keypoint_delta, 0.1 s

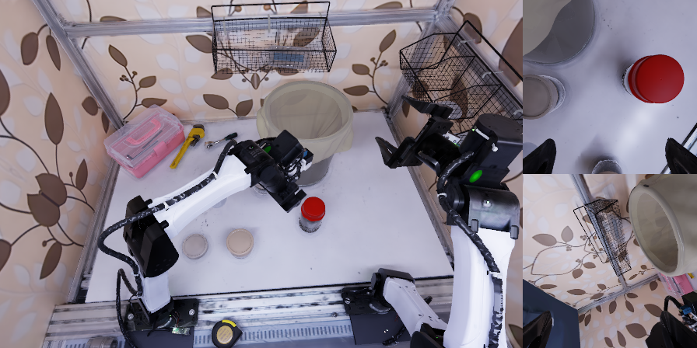R 270 429 420, -41 17 90, -31 90 -31, 92. L 53 676 398, 32 92 23, 61 -1 -79, 92. Camera 871, -2 83 56, 100 2 0

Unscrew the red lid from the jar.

R500500500501496501498504498 L556510485499501488507500504
